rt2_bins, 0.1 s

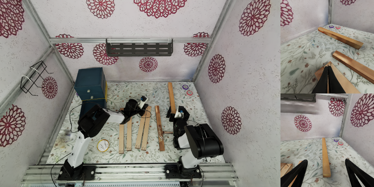R 350 -316 143, 98 -18 -7, -18 -98 1, 94. L 431 -113 66, 58 -73 -36, -78 -62 -1, 0. Camera -111 -55 872, 64 -1 -77, -1 -100 0

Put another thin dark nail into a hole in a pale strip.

0 128 128 128 128 128 128 0 129 127 128 128 128 129 255
